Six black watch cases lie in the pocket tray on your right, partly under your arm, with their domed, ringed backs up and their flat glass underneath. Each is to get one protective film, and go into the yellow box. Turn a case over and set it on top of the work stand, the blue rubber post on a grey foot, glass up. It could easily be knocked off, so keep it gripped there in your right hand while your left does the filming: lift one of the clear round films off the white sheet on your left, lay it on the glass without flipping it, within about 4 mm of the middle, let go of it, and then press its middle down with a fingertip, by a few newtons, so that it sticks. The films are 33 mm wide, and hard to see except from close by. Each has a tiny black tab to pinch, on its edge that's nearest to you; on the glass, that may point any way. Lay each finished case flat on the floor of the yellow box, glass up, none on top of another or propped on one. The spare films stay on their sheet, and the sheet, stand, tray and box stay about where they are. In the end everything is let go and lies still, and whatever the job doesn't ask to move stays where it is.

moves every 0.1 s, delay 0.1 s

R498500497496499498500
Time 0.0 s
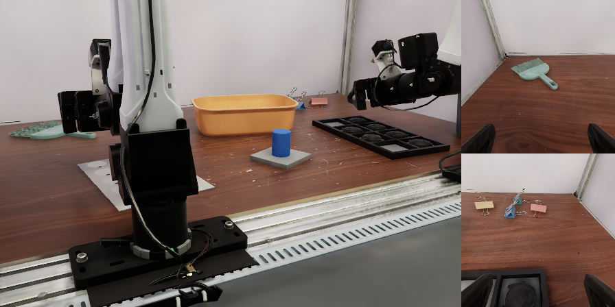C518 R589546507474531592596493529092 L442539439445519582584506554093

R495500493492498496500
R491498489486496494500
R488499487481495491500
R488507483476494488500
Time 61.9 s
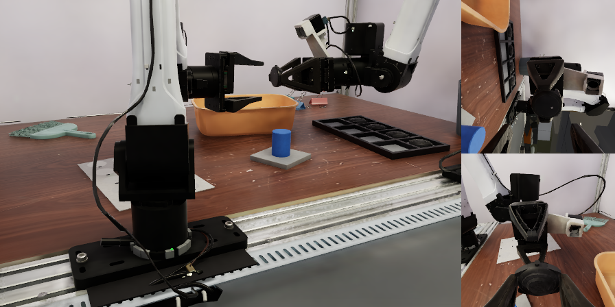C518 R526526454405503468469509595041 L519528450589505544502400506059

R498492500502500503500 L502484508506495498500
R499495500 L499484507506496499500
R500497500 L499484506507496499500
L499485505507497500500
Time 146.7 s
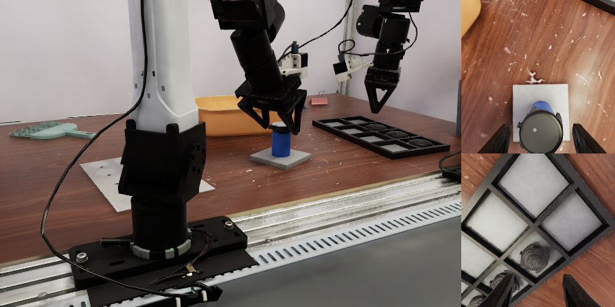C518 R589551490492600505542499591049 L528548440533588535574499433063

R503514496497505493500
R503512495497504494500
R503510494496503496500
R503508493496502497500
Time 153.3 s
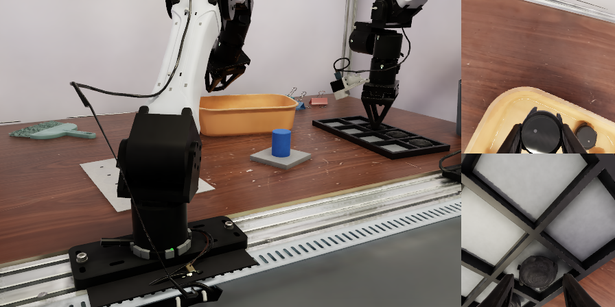C518 R590559489499600503546498589049 L496541506475582552581488558038

L494501500
L497500500
hold
hold
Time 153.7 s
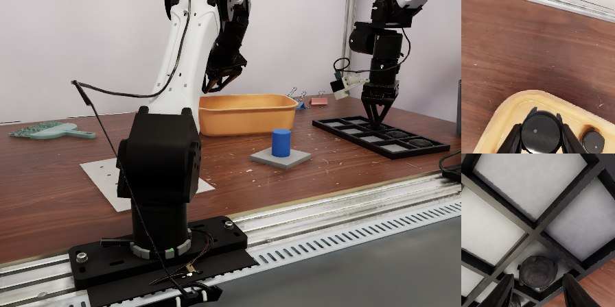C518 R590559489499600503546498589049 L494541506472582550580490560038

hold
R500502500499500499500 L501510499498499500500
R500505499498500499500 L501521498496497500500
R501506499 L501533497493497500500
R501506499498500499500 L501540494491497501500
R500506499498500499500 L501541493491498501500
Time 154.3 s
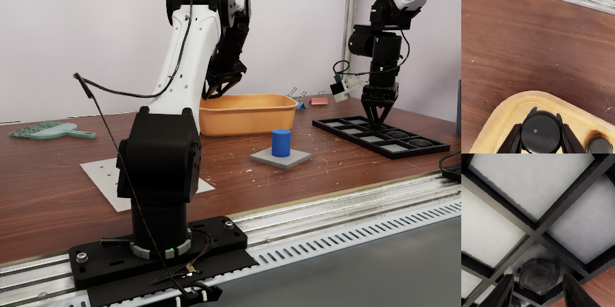C518 R590561488500600501546499589049 L493547506471583547578493562038

R500507498497500499500 L502537493492499501500
R501507498497500499500 L502527495494500501500
R501507498497500499500 L502520496495500501500
R500506499 L503514496497500501500
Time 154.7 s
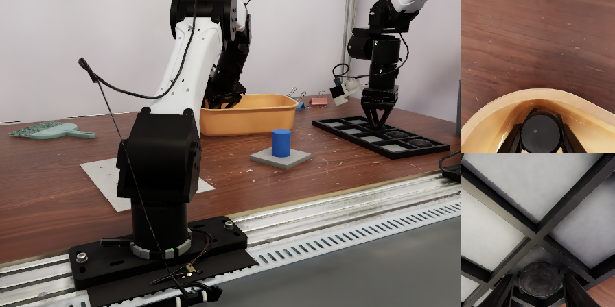C518 R590562488501600500546500589049 L493559504469587539577499564038

R500506498 L503512496497500501500
R500506498 L503509496
R500506498 L502508496
R500506499498500499494 L503507497498501500514
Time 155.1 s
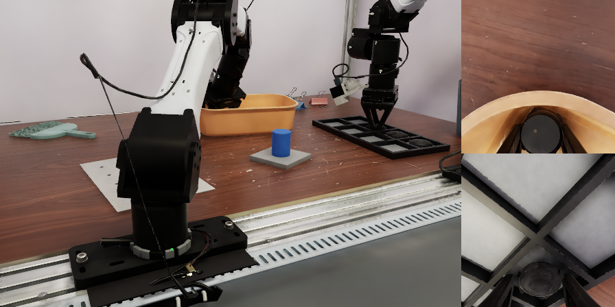C518 R590562488501600499546500589049 L493561504468587537577500564038

R500506499498500499494 L503507496498501500514
R500506498498500499488 L503507496498501500510
R501506498498500499488 L503506497
R501506497498500499488 L503506497
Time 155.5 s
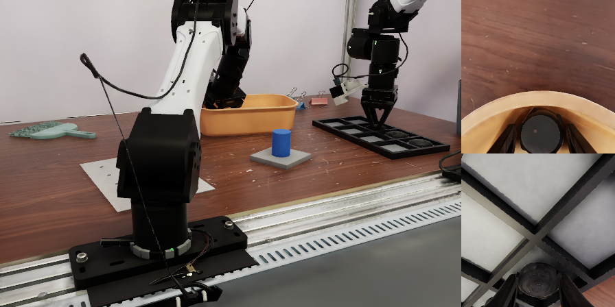C518 R590562488501600499546500589039 L493561504468587537577500564051

R501506497498500499488 L502506497
R501506497498500499494 L501505497
R501506497498500499494 L501505497
R500500499500500500494 L501495499500500500500
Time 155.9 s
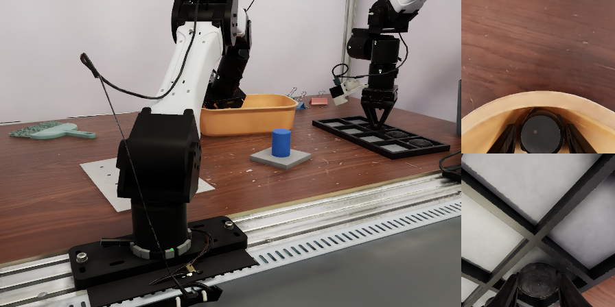C518 R590562488501600499546500589038 L493562504468587537577501564051

R499495501502500501504 L501486500502500499500
R498489503504500502500 L501473501505500499500
R498484504506500503500 L502460502507500498500
R495472507511499506500 L502437503512501497500
R492460509515499509500 L503415505516501496500
R492463509514499508500 L503420506516501496500
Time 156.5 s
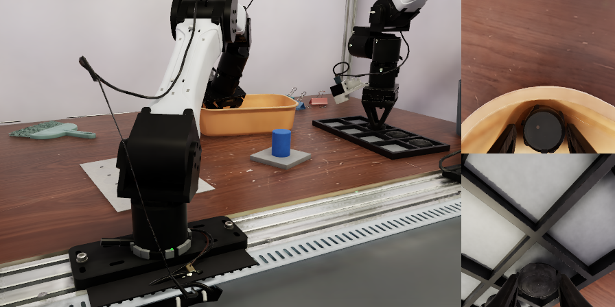C518 R590560488500600502546498589039 L492558503468587538577500564051

R484468502512495513500 L507429498517503489500
R477475494509491516500 L509446486514506483500
R469476488509487521500 L512461476512509478500
R462473488510484524500 L514459480515511474500
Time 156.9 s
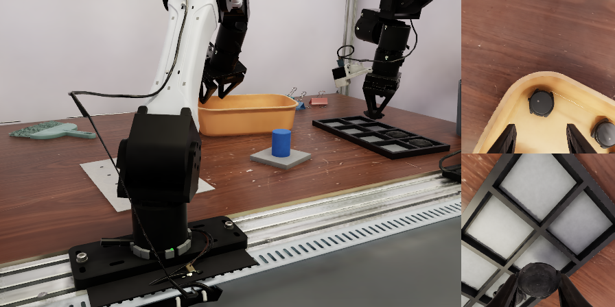C518 R587553487489599510544496590039 L494546498477586545578489562051

R459473488511483526500 L515457484518511472500
R458473488511482526500 L517457486519512472500
R457472488511482527500 L520457486519513472500
R456470489511482527500 L521457485519514472500
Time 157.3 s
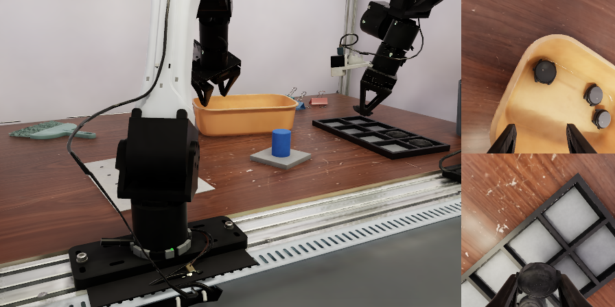C518 R578550481467594511532500595039 L496543486500586551576467556051

R456469489512482528500 L520457484518514472500
R456468488512482528500 L520457482518514472500
R457467488512482529500 L520456481518514472509
R456466488513482529500 L521457479518514471509
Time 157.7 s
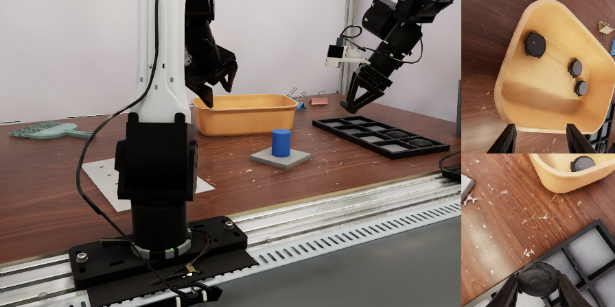C518 R567547475445583509518502598039 L499541477525579556569445547053

R456465488513482530500 L521456479519514471505
R456463487513482530500 L520456478519514471500
R457461488513483531500 L520455477519514472500
R457459488514483531500 L519454476519515472500
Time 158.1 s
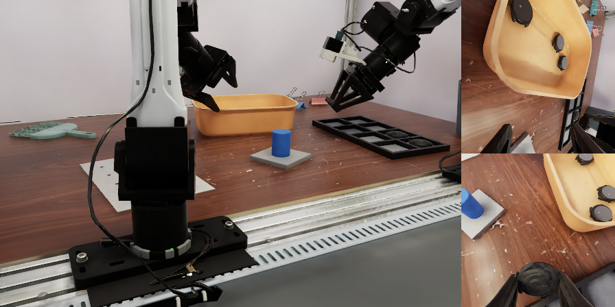C518 R557544470427569502503500600039 L503539467549565558555426537059

R458458487513483531500 L519454475519515472500
R458458486513483531500 L518454473519515472500
R459459486512484531500 L518455472519515472500
R460460485512484531500 L518454471519515472500
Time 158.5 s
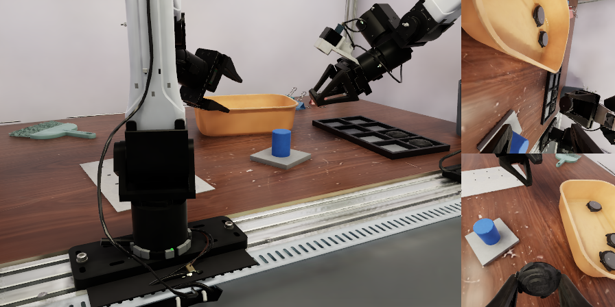C518 R546539465414550494489493599039 L506536457568546557537411528059

R461457485512484532500 L525454480520515472500
R463455486513485532500 L529455489521514474500
R472457490512488527500 L525458497520512481500
R477457491512490525500 L523463501518510486500
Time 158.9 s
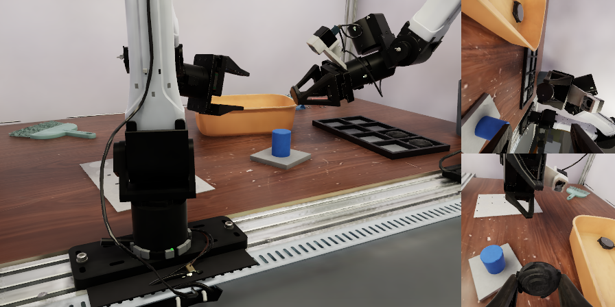C518 R536537459406531482477486596039 L512533452581522554514403519059

R480459492511491523500 L520464502517508489500
R482464491510491521500 L519468502515507491500
R484468491509492518500 L517474500513506492500
R488468494509495516500 L512476499511505494500
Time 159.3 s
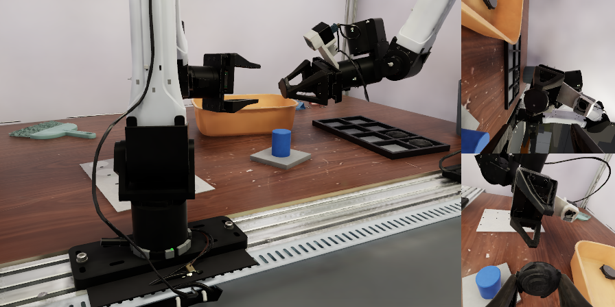C518 R530533457405517475472479594039 L518529453585509551503401512059

R489468496509496515500 L507478498511504496500
R490470497509496514500 L504480497510503498500
R489472497508496513500 L503482497509503499500
R488472497508496513500 L503485496507503500500
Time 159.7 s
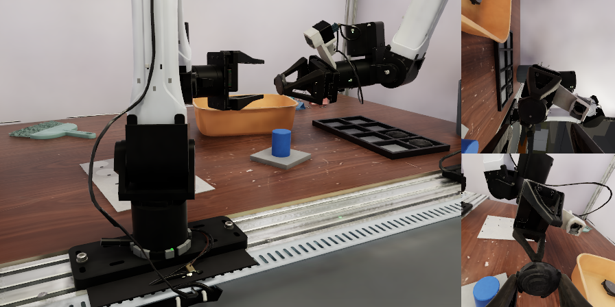C518 R528531455405511472470475592039 L519527454586504551500400508059

R488472497508496513500 L503486496507503500500
R491474498507497512500 L503488496506503500500
R494476499506499510500 L503489497505502500500
R496477500506500509500 L502491498504502500500
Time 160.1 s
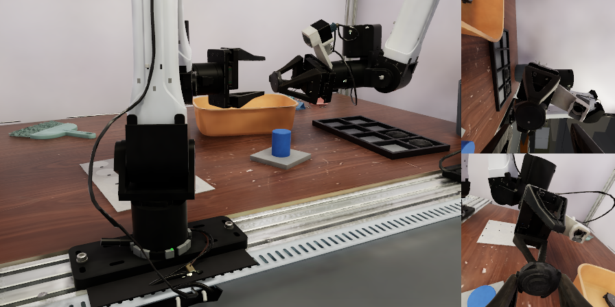C518 R526529454405506468468472590039 L520525453587502549499400505059

R496479501506500508500 L501493499
R497481501505500507500 L500495500
R497482501505500506500 L499496501
R497484501504500505500 L499497501
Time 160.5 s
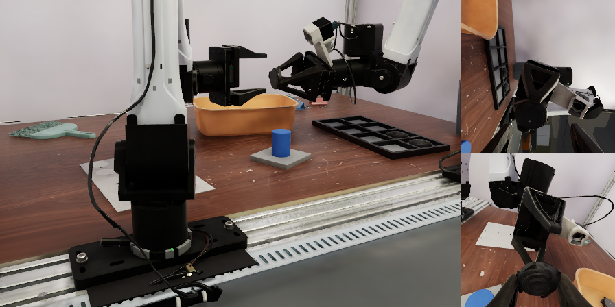C518 R526527454405504468468470590039 L520524453588501548499400502059

R498487501503500504500 L499498501
R499490500502500503500 L499499502
R500493500
R500495500
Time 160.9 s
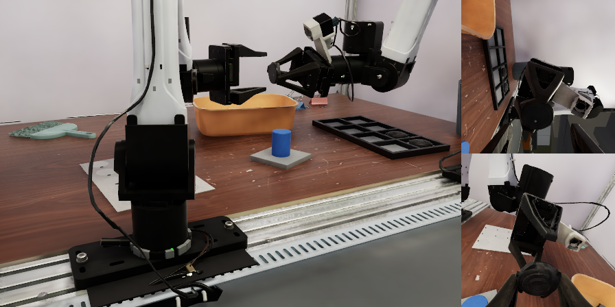C518 R525525454405502468469466589039 L520524453588500548499400502059

R500497500
hold
hold
hold
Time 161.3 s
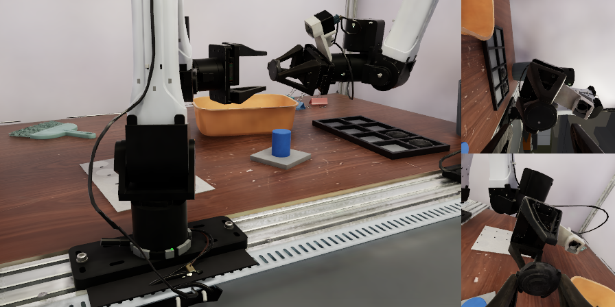C518 R525524454405501468470465589039 L520523453588500548499400501059

hold
R500501501500500500506 L506501502
L512501503
L515501504
L515502506
L512504507498498500500
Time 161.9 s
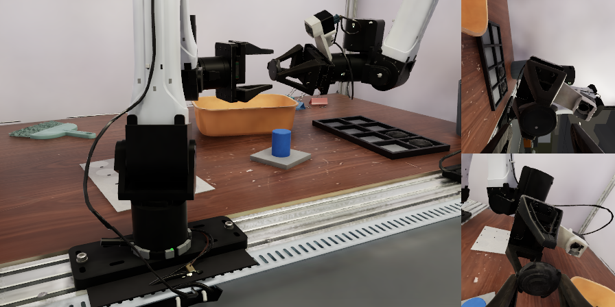C518 R525524454405501468470465589039 L524522453589499546499400500059

L510505508498497500500
L506507506497497500500
L503508505497497500500
L500509504496498500495
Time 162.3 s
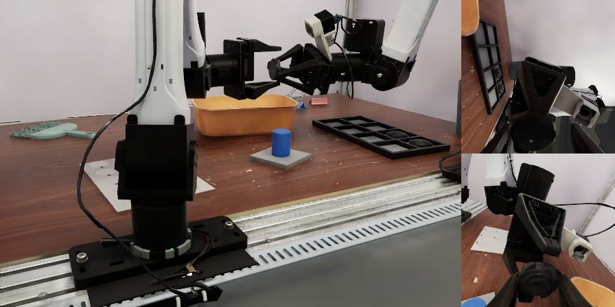C518 R525523454405501468470465589039 L527521454589499547499400499059

L500509504497498500495
L500509503497499500492
L500508503497499500492
L501506502498499500492
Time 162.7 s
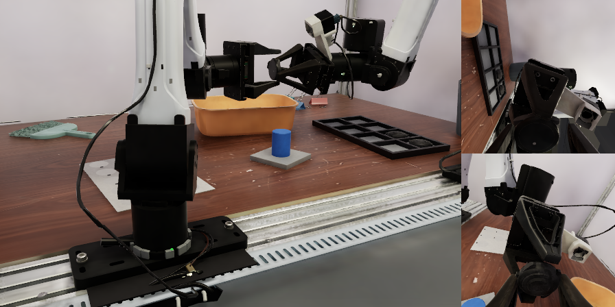C518 R525523454405500468470465589039 L527522455588500548499400500051

L501503501499500500492
L501501501499500500492
L500501500500500500492
L500500500500500500492
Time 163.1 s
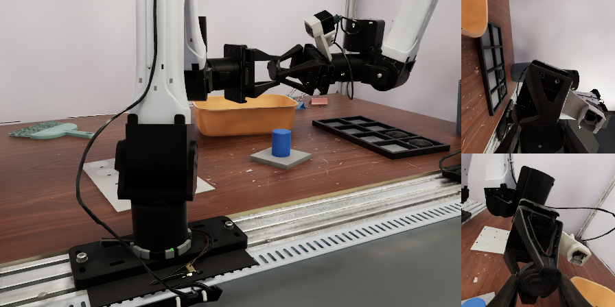C518 R525524454405501468470465589039 L527523455588500548499400502041

L500500500500500500495
L500500500500500500495
R500501499500500499528 L500500500500500500506
R500501500500500499528
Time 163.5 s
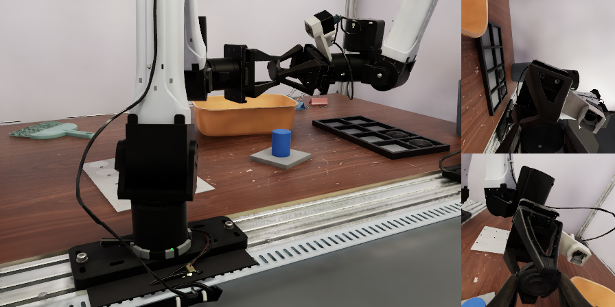C518 R525524454405501468470465589043 L527523455588500548499400502040

R500501500500500499518
hold
hold
hold
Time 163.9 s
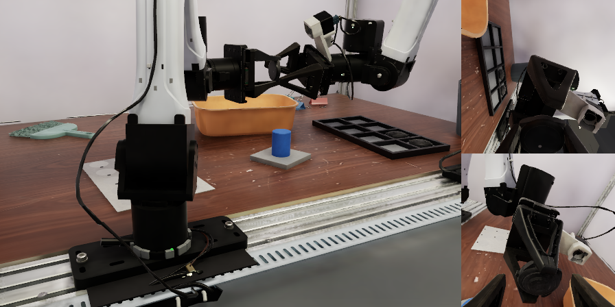C518 R525524454405501468469466589065 L527523455588500548499400502040

R512498503
R523498507
R532508504497498497500 L490500496500500502500
R536519497494496494500 L480501492499500503500
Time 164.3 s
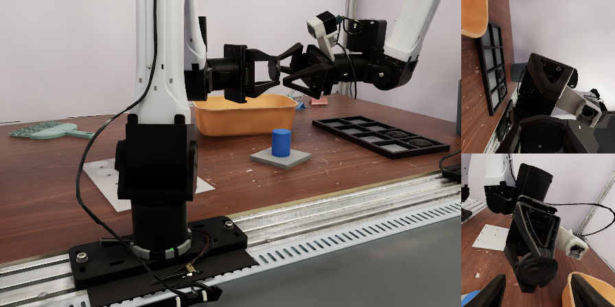C518 R528525456405502469470467589065 L527523455588501548499400502040

R529530485490492490500 L483503489497499509500
R522536478488490488500 L489502487496499515500
R514530481490491490500 L499503486496501514500
R514536481488491488500 L501510488494500517500
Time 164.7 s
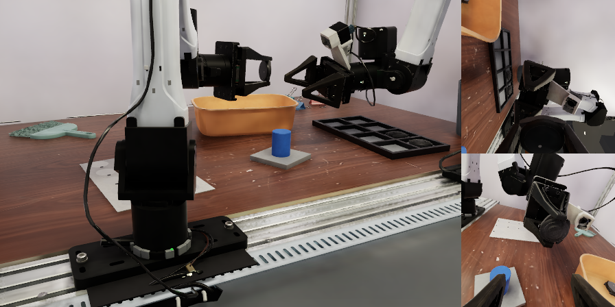C518 R536531454407507464463477590065 L523523454586508550506400506040

R515542480485491486500 L503517490491499520500
R514537482487493487500 L503515490492499518500
R514535483487494488500 L502511489492499520500
R513532483489494489500 L501513488491498522500
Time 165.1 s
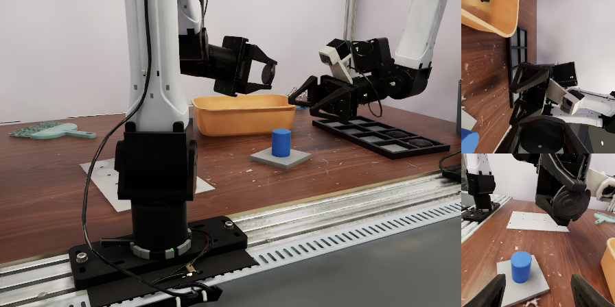C518 R538541450411513457455490589065 L524525452583526549522403513040

R511526486491495491500 L501514487490498525500
R509518489493496494500 L501513485490498527500
R507509492495497497500 L499515485489497528500
R505506494497497498500 L497516484488496528500
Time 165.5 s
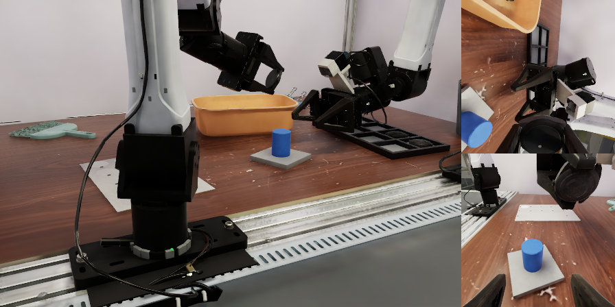C518 R540546448413517453452499588065 L527528450574548547542412522040

R505505494497498499500 L496515484488496529500
R504504495497498499500 L494514485489496529500
R504502496 L493513485489496529500
R503501497 L492517485488496529500
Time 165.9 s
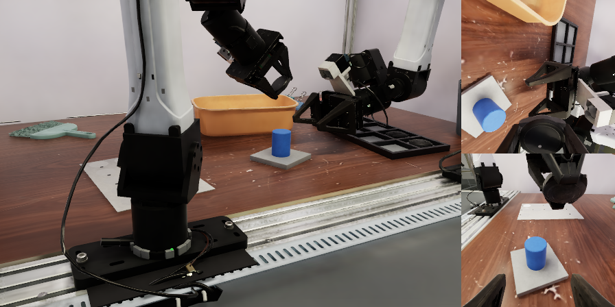C518 R541547447414517452451501587065 L529530448558569543562429531040

R502501498 L491520485486495529500
R502501498 L491520484486495530500
R501501499 L490518484486494529500
L489516484486494529500
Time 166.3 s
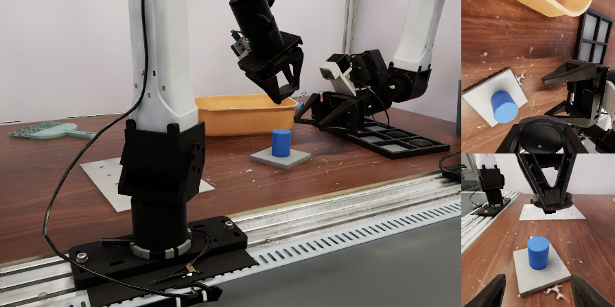C518 R541548447414516451450502587065 L531534445537586535578451538040

L487517484486493529500
L486517484487493529500
L484514485490494523500
L482512487492495517500
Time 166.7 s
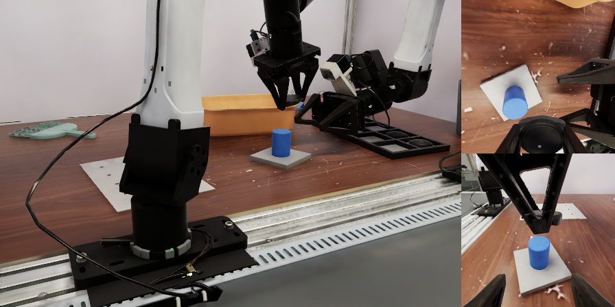C518 R541548447415516451450502587065 L533538443514595526586475544040

L482510490494495513500
L485510492495496511500
L488510494495497510500
L490510494495497510500
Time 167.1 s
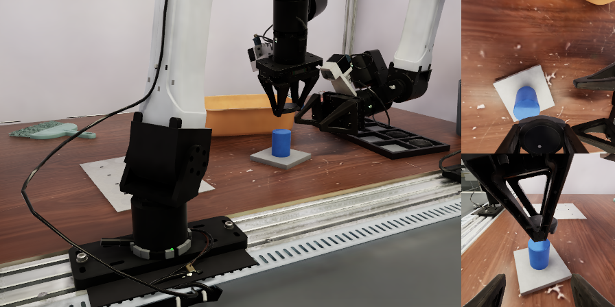C518 R541548447415516451450502587065 L531541442503597523587486548040

L491507494496498508500
L491504494497498507500
L491502494497499505500
L491501494497499505500
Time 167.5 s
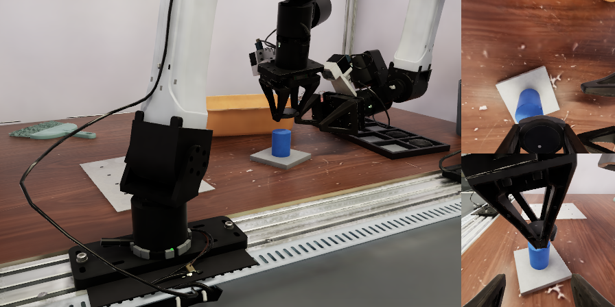C518 R541548447415516451450502587065 L531543442499598521587491549040

L492501494497499504500
L492501494498499504500
L493501495498499503500
L495501496499499502500
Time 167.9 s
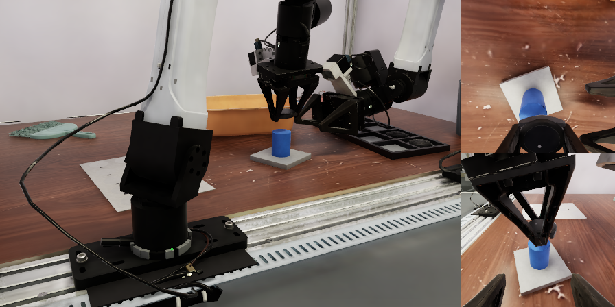C518 R541548447415516451450502587065 L530543441496598520587493549040

L497501497
L498501498
hold
hold
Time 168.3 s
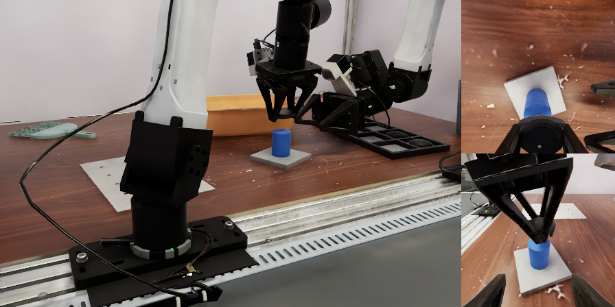C518 R541548447415516451450502587065 L529543441495598519586495550040

hold
hold
hold
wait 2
L501498501
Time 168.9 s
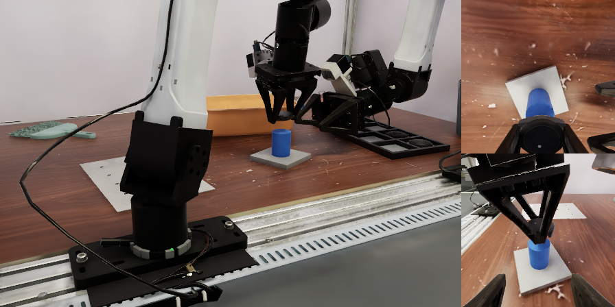C518 R541548447415516451450502587065 L528544440494598518586496550040

L501498501
L501504501499500501504
L502509500498500501500
L502513500497500502500
L502518499496500503500
L501521499495500503500
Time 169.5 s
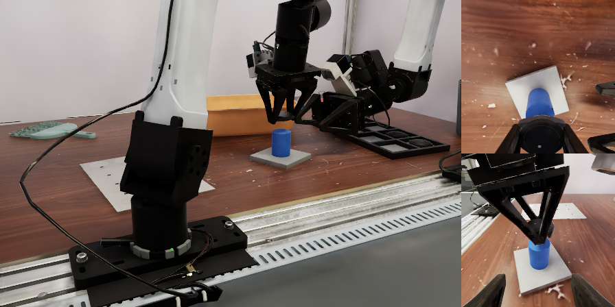C518 R541548447415516451450502587065 L528545440494598518586496550040

L500521499495500503500
L500515500497500502500
L500511500497500502500
L500509500498500501526
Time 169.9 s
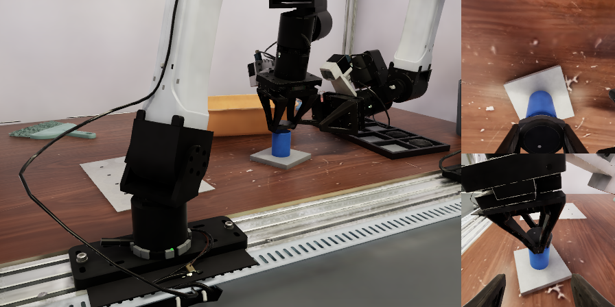C518 R541548447415516451450502587065 L528548440492599515586499550040

L500508500498500501526
L500508500498500501517
L500508500
L500507500
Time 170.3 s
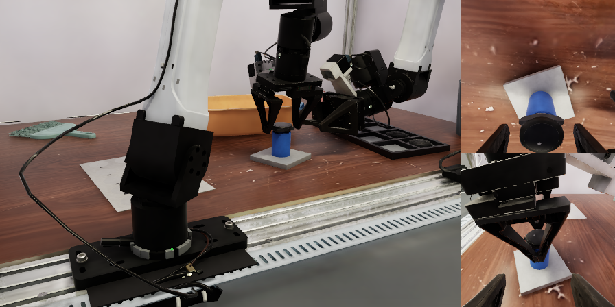C518 R541548447415516451450502587065 L528549440492599514586500550065

L500504500
L501491501503500498500
L502480503506500496500
L501468501510500495500
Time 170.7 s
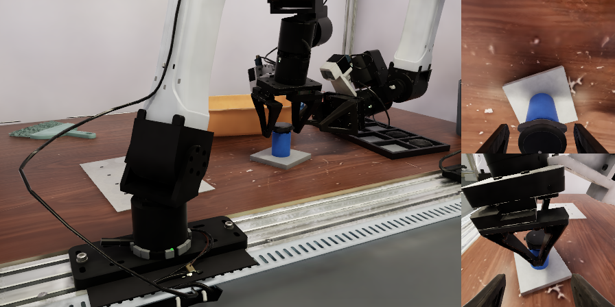C518 R541548447415516451450502587065 L528550440491599513586501550065

L499456500513500493500
L488462489516499496500
L478475479517498500500
L473490474515498503500
